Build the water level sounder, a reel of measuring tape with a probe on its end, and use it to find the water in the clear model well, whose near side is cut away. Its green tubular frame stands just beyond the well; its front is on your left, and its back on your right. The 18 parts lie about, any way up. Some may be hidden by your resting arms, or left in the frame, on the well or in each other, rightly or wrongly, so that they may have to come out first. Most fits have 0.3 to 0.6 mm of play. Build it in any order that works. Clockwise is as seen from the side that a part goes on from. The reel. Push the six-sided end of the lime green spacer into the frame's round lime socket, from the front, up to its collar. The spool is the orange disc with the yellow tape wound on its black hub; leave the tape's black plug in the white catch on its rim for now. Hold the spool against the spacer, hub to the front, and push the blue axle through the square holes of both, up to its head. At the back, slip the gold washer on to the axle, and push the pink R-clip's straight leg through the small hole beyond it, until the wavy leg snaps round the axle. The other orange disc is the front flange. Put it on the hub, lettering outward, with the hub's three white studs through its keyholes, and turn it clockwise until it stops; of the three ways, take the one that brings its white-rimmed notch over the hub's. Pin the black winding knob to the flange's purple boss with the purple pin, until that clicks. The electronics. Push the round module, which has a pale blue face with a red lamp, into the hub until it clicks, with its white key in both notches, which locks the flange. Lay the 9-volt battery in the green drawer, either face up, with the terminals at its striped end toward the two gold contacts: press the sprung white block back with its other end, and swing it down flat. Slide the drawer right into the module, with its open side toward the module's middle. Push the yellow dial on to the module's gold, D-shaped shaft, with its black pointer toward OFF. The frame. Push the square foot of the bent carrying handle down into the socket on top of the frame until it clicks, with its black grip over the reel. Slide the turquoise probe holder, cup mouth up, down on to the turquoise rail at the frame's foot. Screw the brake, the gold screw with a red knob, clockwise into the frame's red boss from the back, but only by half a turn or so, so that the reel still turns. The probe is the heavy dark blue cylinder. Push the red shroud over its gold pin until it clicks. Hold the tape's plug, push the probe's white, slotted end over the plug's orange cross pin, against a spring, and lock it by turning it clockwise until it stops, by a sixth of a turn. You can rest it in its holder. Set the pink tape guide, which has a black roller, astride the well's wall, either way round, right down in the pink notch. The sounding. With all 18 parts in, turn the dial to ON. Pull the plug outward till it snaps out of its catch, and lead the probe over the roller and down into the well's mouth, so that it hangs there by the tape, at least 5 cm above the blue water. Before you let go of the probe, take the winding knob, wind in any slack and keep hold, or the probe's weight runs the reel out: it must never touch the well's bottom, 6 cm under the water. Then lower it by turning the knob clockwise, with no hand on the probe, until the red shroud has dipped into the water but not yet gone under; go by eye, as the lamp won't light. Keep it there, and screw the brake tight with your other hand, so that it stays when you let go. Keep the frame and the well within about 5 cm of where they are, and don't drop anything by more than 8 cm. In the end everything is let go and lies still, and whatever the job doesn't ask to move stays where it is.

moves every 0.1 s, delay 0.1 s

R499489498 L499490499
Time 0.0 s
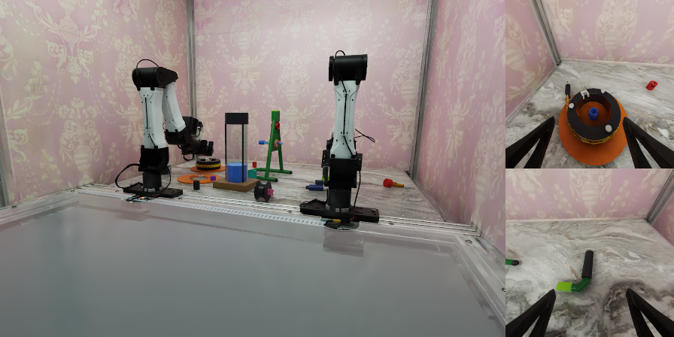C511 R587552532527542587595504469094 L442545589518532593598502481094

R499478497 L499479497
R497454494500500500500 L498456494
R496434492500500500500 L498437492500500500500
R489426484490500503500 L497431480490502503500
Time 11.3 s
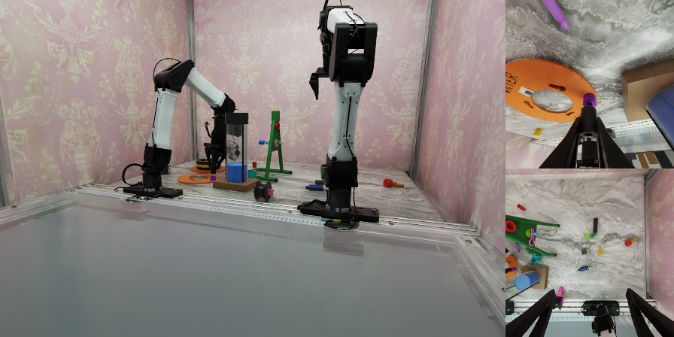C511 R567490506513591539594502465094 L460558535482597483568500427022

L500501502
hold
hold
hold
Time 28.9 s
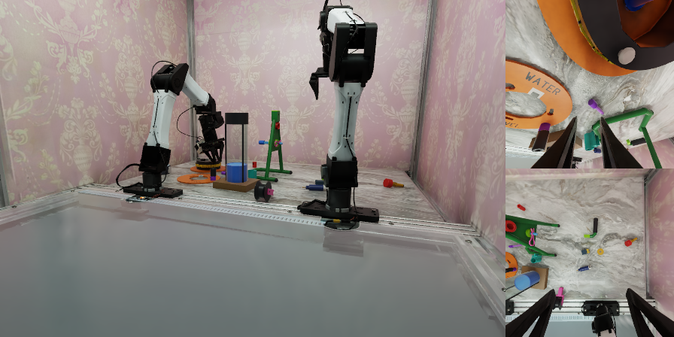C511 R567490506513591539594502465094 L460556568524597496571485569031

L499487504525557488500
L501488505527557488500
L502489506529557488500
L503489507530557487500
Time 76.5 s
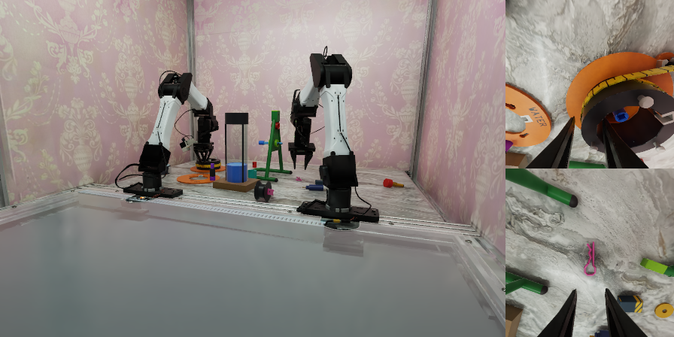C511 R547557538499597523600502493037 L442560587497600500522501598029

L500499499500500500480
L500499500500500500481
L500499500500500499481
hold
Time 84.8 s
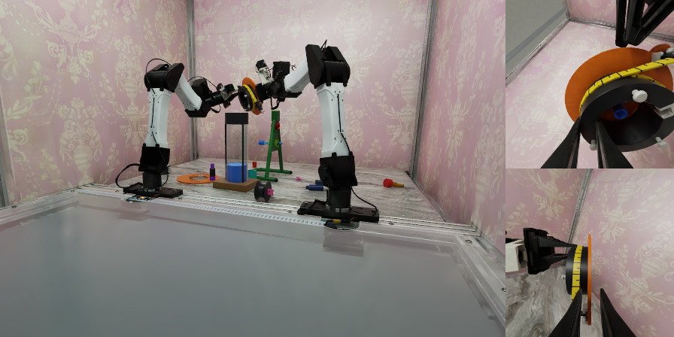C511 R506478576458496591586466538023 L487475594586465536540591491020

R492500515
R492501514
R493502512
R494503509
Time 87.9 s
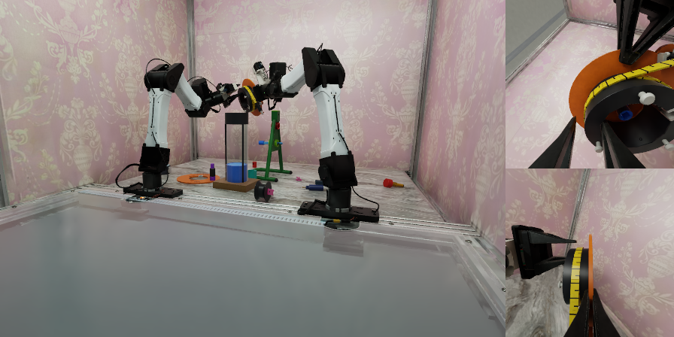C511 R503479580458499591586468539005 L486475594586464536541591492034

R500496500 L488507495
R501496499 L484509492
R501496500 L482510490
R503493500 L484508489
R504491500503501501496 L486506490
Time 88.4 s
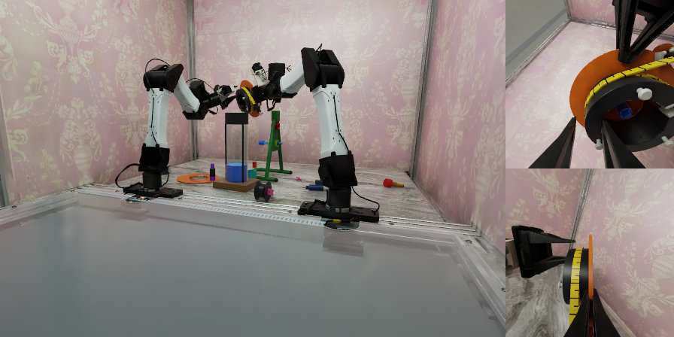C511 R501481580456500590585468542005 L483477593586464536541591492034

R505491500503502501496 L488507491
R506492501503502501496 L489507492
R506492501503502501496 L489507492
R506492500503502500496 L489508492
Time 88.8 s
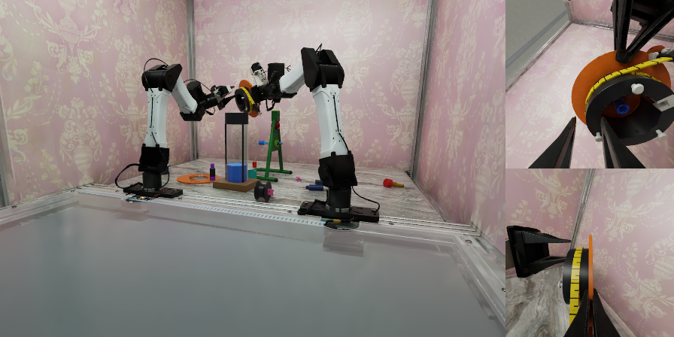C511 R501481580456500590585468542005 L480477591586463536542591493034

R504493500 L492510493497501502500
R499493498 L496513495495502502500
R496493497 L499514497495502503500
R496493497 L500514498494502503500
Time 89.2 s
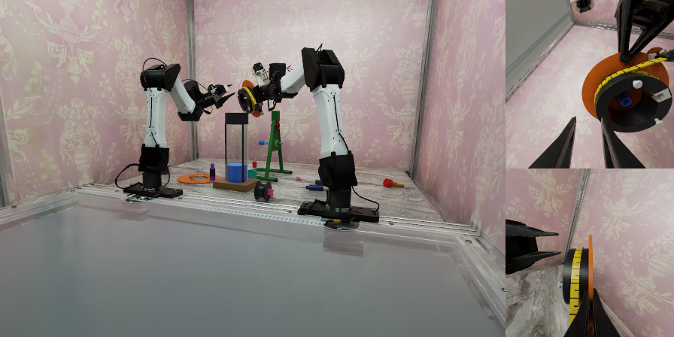C511 R503480581459500591586467539005 L477475590585461535543590496034

R497494497 L500515499494501503500
R497495497 L500515499494501503500
R498496498 L500513500495501503500
R499497498 L500509502496501502500
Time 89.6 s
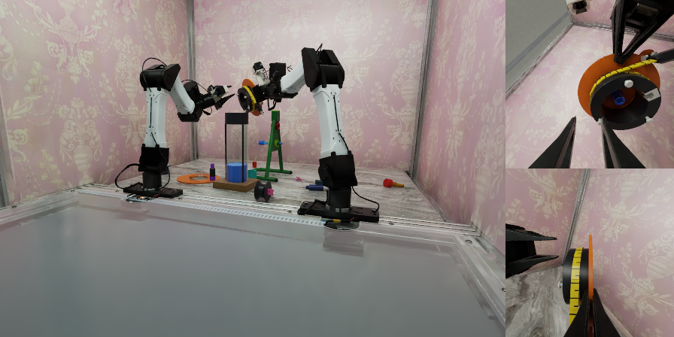C511 R503479581459498591586467539005 L477477589586462535542590494034

R500498498 L501506502497501501500
R500498499 L501504501
R500498499 L501503501
R500498499 L501502501
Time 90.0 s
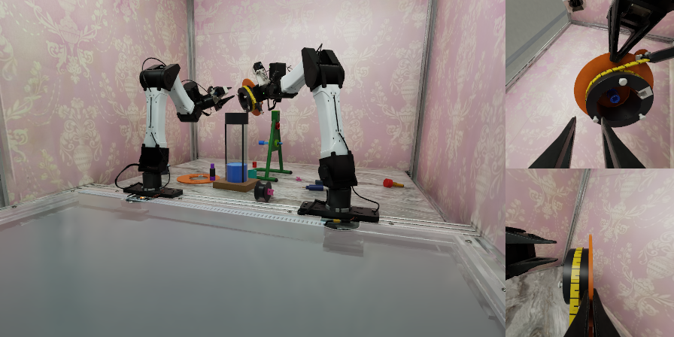C511 R503479581459498591586467539005 L477479589586464535541591492034

R500498499
R500498499
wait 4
R504494502494505503496 L502507498495501504500
R508490505489509505496 L504514495490503508500
R520482504480518510496 L510527489479508515500
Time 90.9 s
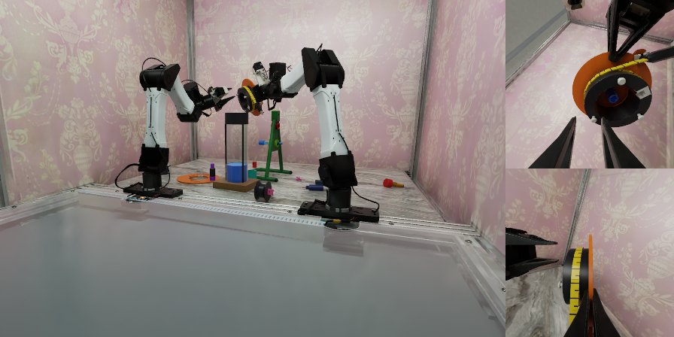C511 R503479581459500591586468539005 L477480589587467536540591488034

R530477501473526513496 L516535483472511521500
R539484491469531513496 L520544480465514526500
R545497482467534512496 L523552480461516529500
R540521481468530508496 L525556478458518530500
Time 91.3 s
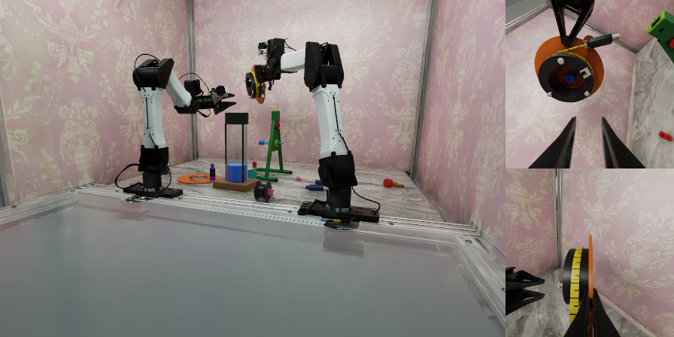C511 R510461579477508597596485524005 L481488586594492534521590462034

R534537483470525503496 L523561474456518530500
R521548492476517500496 L522567471453519531500
R511549499481511498496 L521574468450519532500
R504543504485506497496 L519574463449520533500
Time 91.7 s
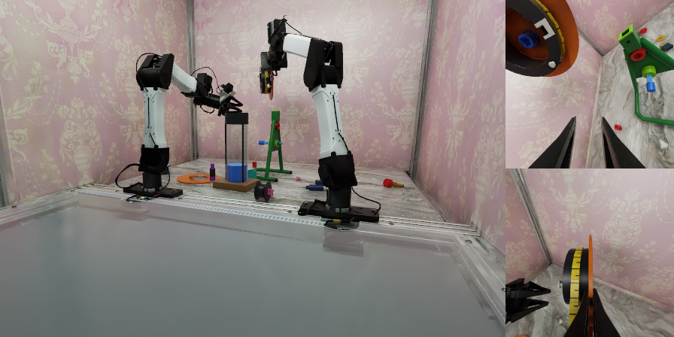C511 R520458573496523597600494505005 L489499584595527517492572431034

R500535506489504498496 L517569458449520532500
R499530507491503498496 L515562455453518530500
R499527507493503498496 L513556454457516527500
R499522506494503498496 L510542456469511519500
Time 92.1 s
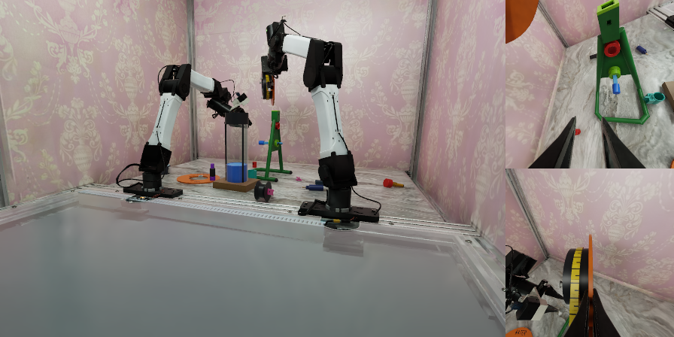C511 R520463573499529596600494503005 L497518578583554484464530412034

R499514503496502499496 L510527464481507511500
R500506501 L505512474490504505500
L502505485495502502500
R502495499 L500500491496501501500
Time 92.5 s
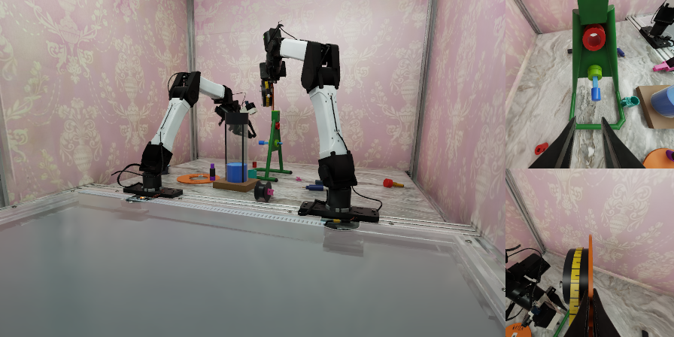C511 R520469574501535594600492502005 L501527570574559468455508411034

R501495500 L499498493497501500500
R501495500 L500497493497501499500
R501495500 L500497493497502499500
R501495500 L500497494
R501496500 L500497495
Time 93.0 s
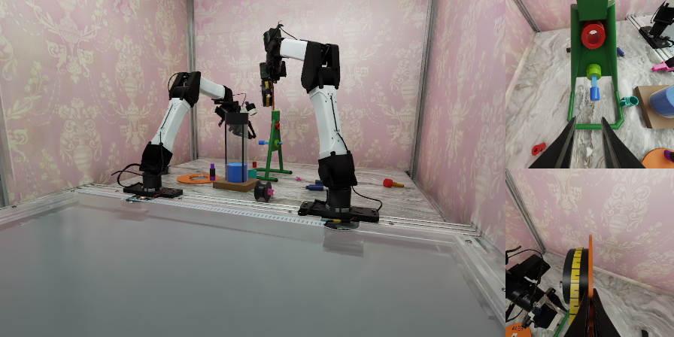C511 R520468574502535594600492501005 L500528569573560467455506411034

R500496500 L501496497
R500497500 L502496498
R500497500 L503496499
L502498500
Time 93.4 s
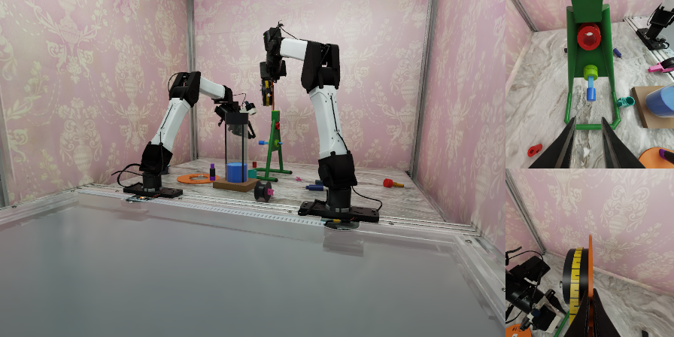C511 R520468574501534594600493501005 L500527568573559466454505411034

L502499500
hold
hold
L501502501
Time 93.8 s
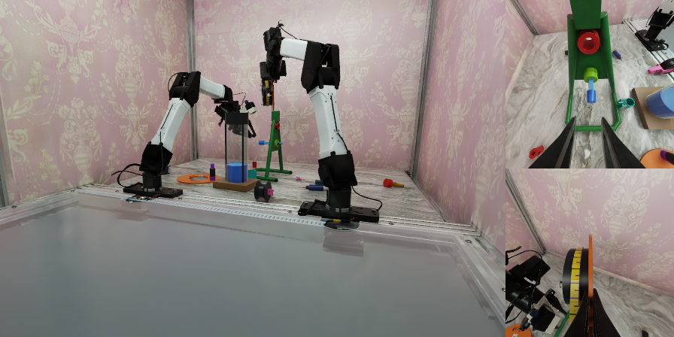C511 R520468574501534594600493501005 L500526568574558465454506412034

L500502501
L500503501
L500503500
L500503500
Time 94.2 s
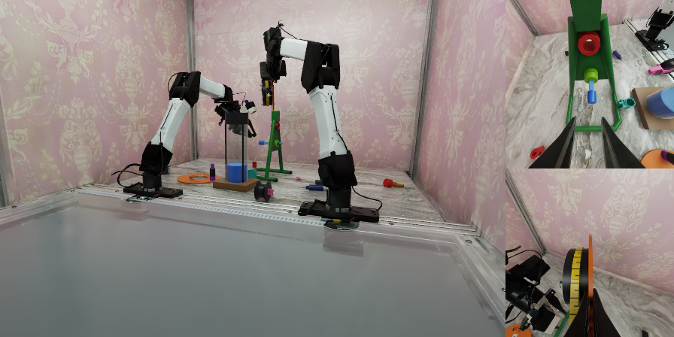C511 R520468574501534594600493501005 L501526568574558466454506412034

L500503500
L500502500
hold
hold
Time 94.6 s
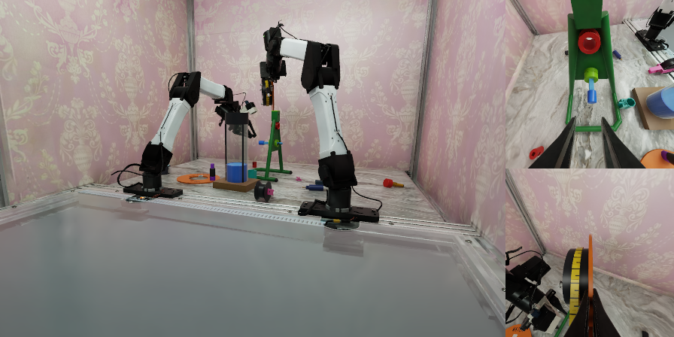C511 R520468574501534594600493501005 L501527568574558465454506412034

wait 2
L505505496
L511508493499499500500
L510508493
L511504495
L510499498501497498500
L509499497501497498500
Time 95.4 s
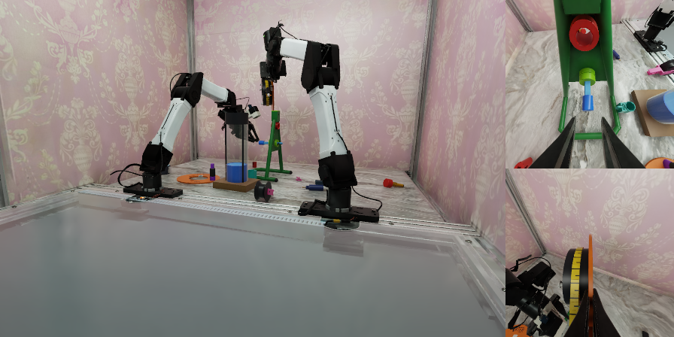C511 R520468574501534594600493501005 L504532565572558463453502412034

L507495497501498498500
L507489498503498497500
L507487499503498496500
L507489498503498497500
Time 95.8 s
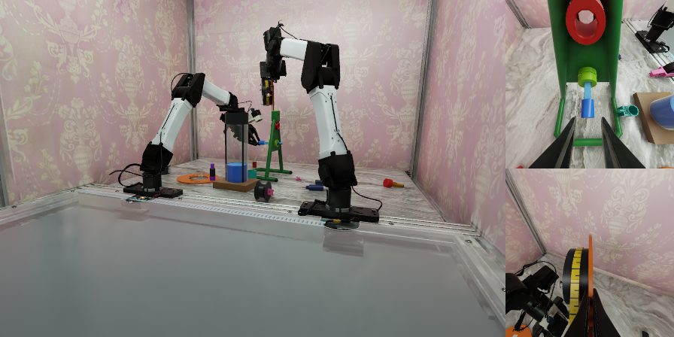C511 R520468574501534594600493501005 L506535564572558462454499411034

L507488497503498496500
L507487497503498496500
L505485498503499496500
L503483500504499496500
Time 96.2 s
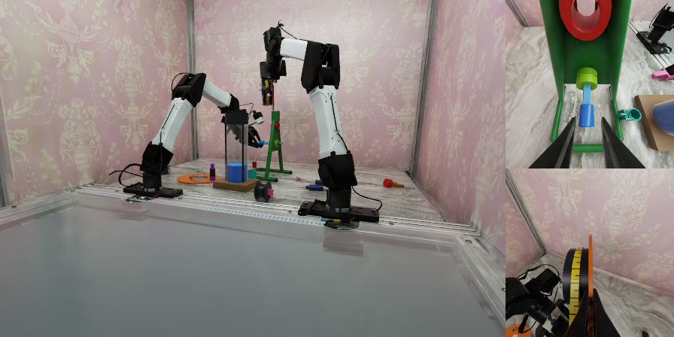C511 R520468574501534594600493501005 L508537562572558462455498411034

L502482501504499496500
L501482501504499497500
L500483500503499497500
L500483500503499497500
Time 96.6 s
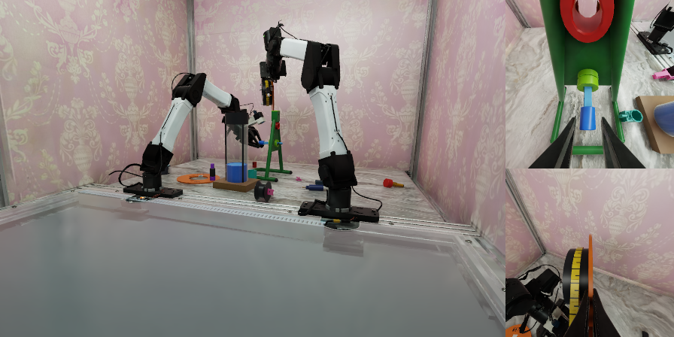C511 R520468574501534594600493501005 L509537563573557462455499411034

L500485500503499497500
L500490500
L500497500
L500502501
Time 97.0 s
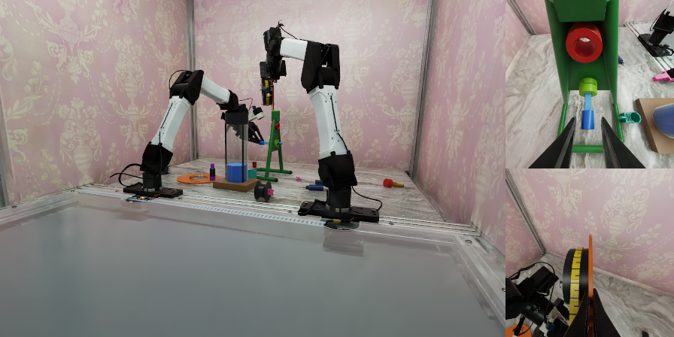C511 R520468574501534594600493501005 L509532562575556465455503411034

L500504501
L500503501
L500503500
L500503500
L500503500
L500503500
L500503500
L500503500
L500502501500500501466
L500502501500500501466
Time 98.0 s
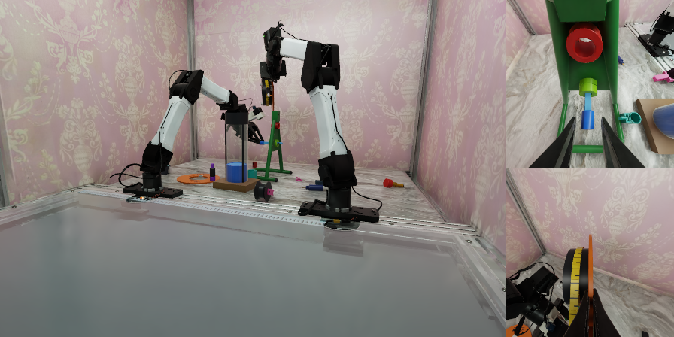C511 R520468574501534594600493501005 L509532562575556465456503410025

L500502500500500500485
L500502501500500501485
L500502501500500501485
hold
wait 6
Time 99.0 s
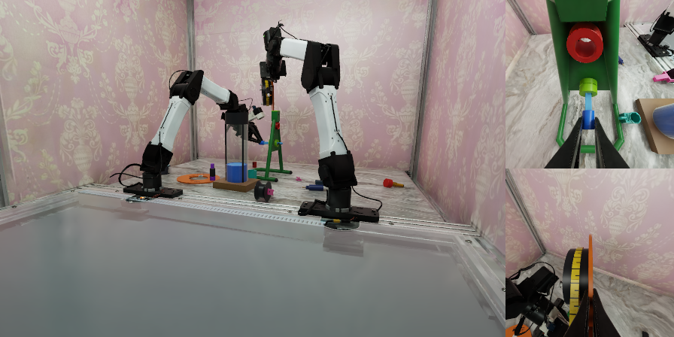C511 R520468574501534594600493501005 L509532563575556465456503410016

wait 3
L496501502
L492501504
L489501506
L488501505
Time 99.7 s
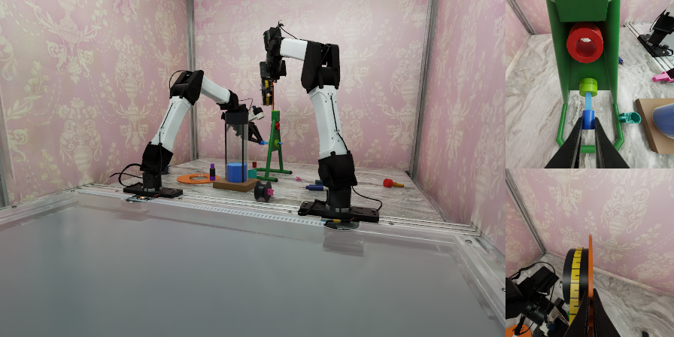C511 R520468574501534594600493501005 L509532563575556464455503411016

L486501506
L486501506
L486501506
L486501506
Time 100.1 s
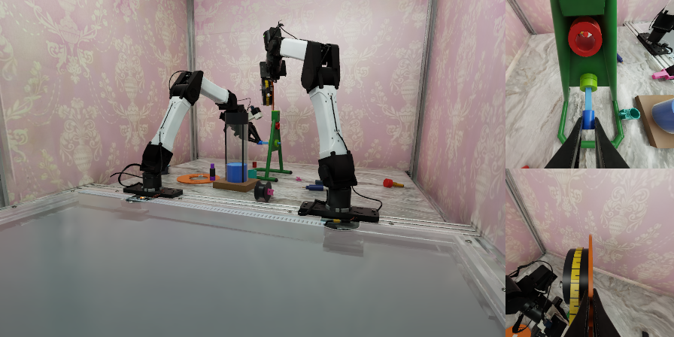C511 R520468574501534594600493501005 L506532564575556464455503411016

L488501505
L491500504
L493500503
L495500502
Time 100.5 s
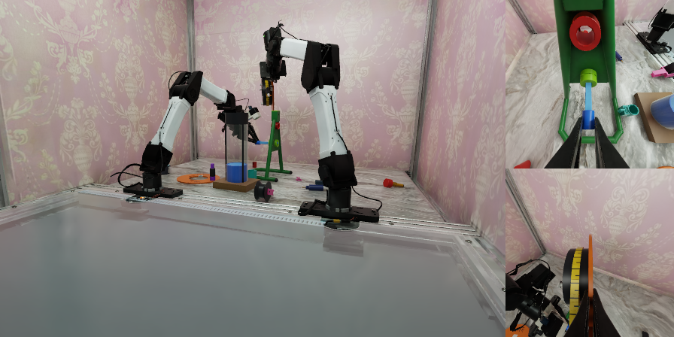C511 R520468574501534594600493501005 L505532565575556464455504411016

L495500502
L495500502
L495500502
L496500501
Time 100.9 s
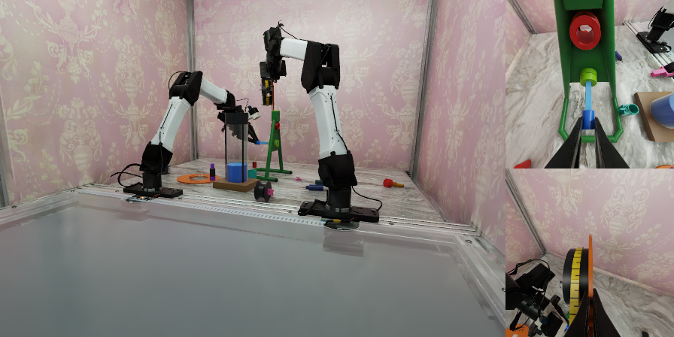C511 R520468574501534594600493501005 L504532565575556464455504411016

L498500500
hold
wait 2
L495500502
L490500505
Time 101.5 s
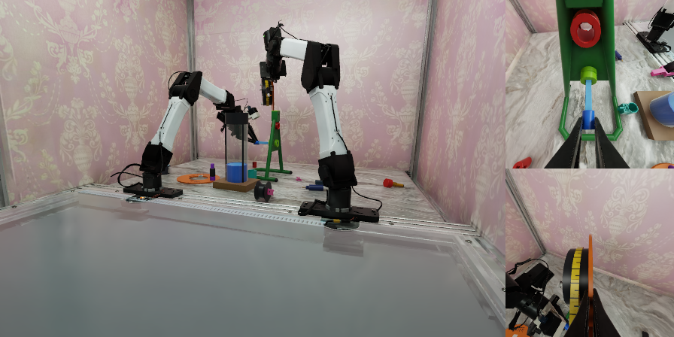C511 R520468574501534594600493501005 L503532565575556465455503411016

L484500507
L481500509
L482500509
L483500508
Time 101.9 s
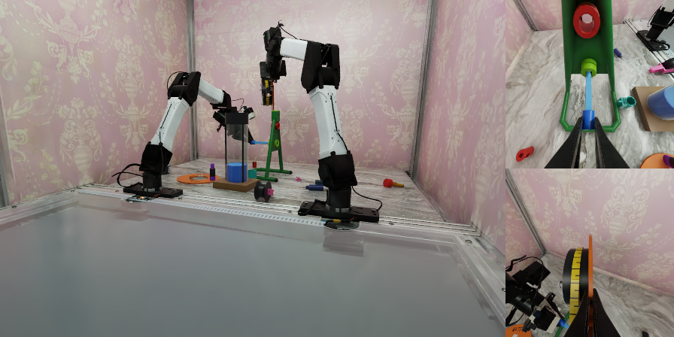C511 R520468574501534594600493501005 L498532568575557465456503410016

L478500511
L473500513
L471498513
L474497510
